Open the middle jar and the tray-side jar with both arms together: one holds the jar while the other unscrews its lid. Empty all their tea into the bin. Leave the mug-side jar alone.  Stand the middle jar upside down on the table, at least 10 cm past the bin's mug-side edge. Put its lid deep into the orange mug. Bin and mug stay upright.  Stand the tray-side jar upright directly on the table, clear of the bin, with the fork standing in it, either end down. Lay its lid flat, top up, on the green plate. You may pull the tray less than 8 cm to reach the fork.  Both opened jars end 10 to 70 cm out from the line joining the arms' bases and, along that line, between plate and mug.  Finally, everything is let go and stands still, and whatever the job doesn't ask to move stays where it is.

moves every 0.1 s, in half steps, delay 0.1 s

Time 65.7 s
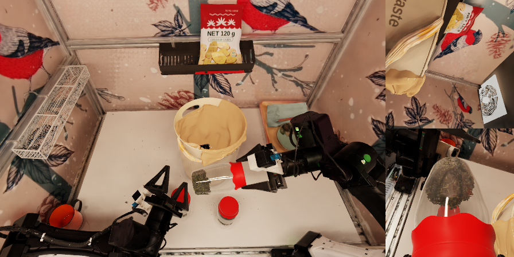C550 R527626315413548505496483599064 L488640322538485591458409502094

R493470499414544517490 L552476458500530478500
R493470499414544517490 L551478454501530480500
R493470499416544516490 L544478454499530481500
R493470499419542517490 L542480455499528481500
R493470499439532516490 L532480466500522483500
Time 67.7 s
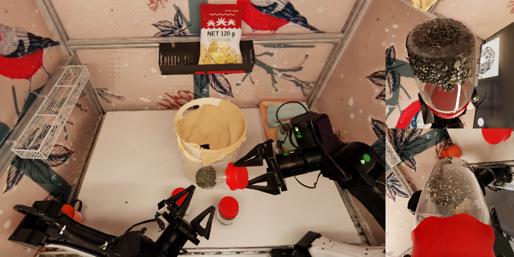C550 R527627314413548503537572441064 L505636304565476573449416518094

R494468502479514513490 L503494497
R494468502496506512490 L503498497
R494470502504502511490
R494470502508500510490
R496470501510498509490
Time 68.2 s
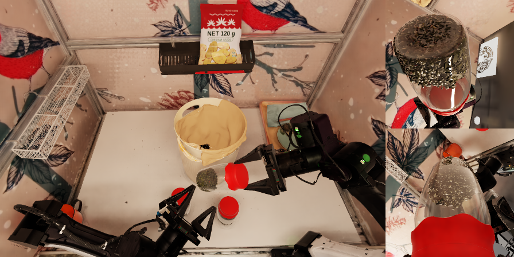C550 R527626314412548504532564430064 L505636304565476572448417520094

R496474501510498509490
R497478499509498507490
R500484500508500503490
R500492500
hold
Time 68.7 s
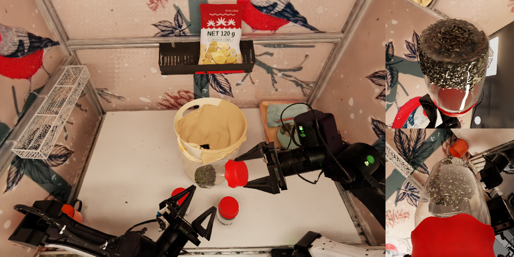C550 R527623314410544505529568433064 L505636304565476572448417520094

hold
R501506502
R501506502
R501506502
R501504502
R501504504
R501504504
R501504502
hold
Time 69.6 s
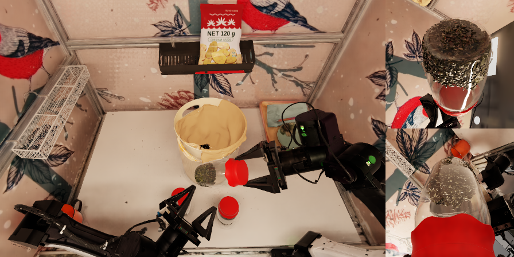C550 R527623315410544506529568433064 L505636304565476572448417520094

hold
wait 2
L510494515
L523486530
L537480545
L548482550
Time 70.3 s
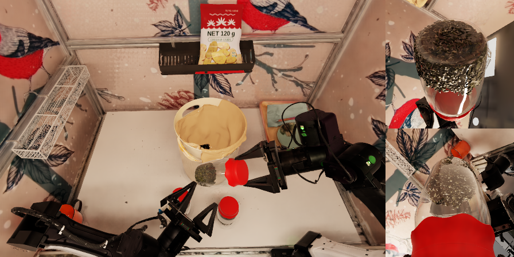C550 R527623315410544506529568433064 L507633308563475573446418518094

L543494532500506504500
L542498524500508504500
L537500522499508503500
L532496526
L526494522
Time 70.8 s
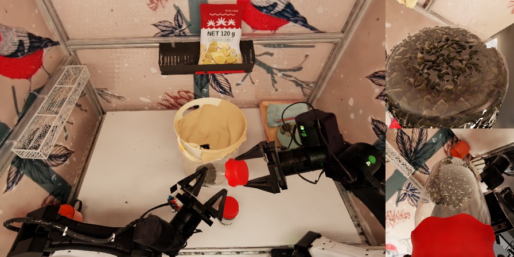C550 R527623315411544506529568433064 L514631315564476573448417518094

L522494517
L517496517
L516498517
L510498513
L510498513
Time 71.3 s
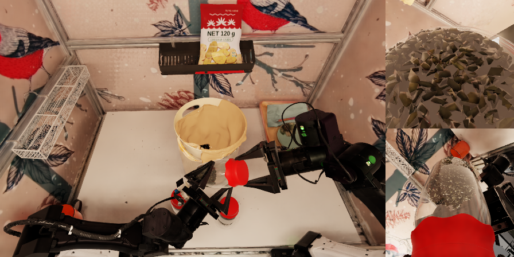C550 R527623315411544506529568433064 L518630318565476572448417519094

L508496514
L507498512497500499494
L504500509498500501494
L500500506
L499500507
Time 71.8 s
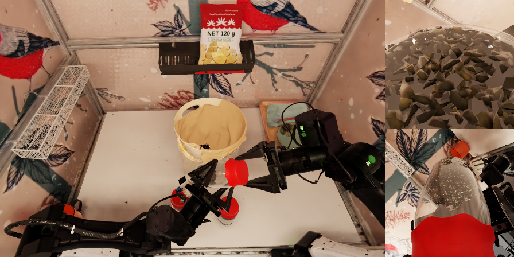C550 R527623315411544506529568433064 L519630319566476571449417520089

L499498507
L497498508
L497498508499498498491
L497500503499500498491
L499498503499500498482
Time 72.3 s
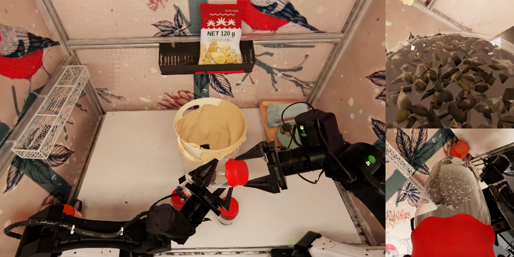C550 R527623315411544506529568433064 L519630320566476572448417520080

L500500500499500498482
L500500500500500500482
L500500500500500500482
L500500500500500500491
L500500500500500500491
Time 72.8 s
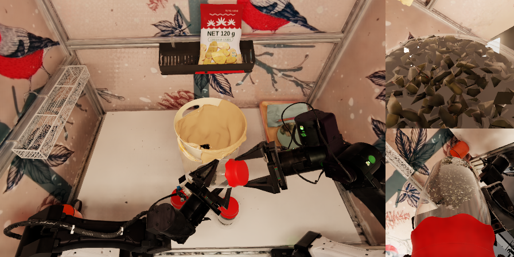C550 R527623315411545506530568432064 L519629320566476572448417520074

R498498501501498502514 L500500500500500500491
R498498501501498502514
R499498498501498502511
R499502498
hold
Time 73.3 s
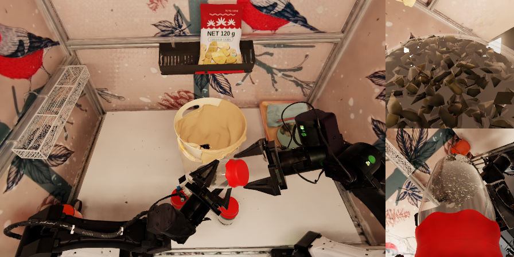C550 R527623315410544505529569433076 L519630320566477572449417521074

R500504500
R500504500502512488500
R500506500506522478500
R501504502511534468500
R509500512514544464500
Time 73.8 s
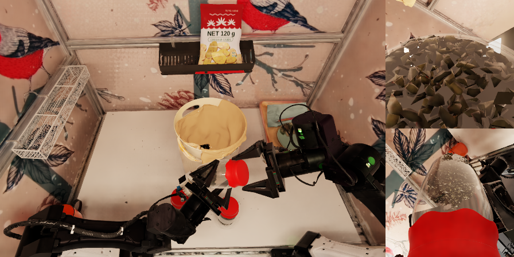C550 R525623312413549508533569435076 L519630320566477572449417521074

R515504522510542472500
R521512530504536479500
R523516530500528485500
R520508522499520492500
R517502515500514494500
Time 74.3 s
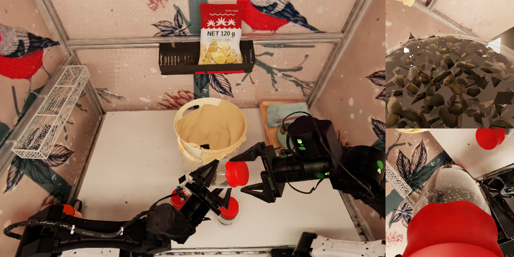C550 R525623313421557521532568435076 L519630320566477572448417520074

R514498509500512496500
R511498506499508498500
R506500504
hold
hold
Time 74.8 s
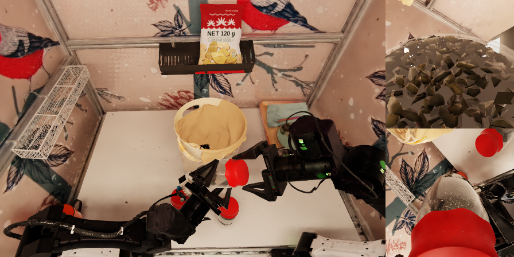C550 R526623314423558524530568433076 L519629320566476572448417520074

hold
hold
R503500503500500500494
R504502505500500500494
R503502503500500500482
R500502500502498499482
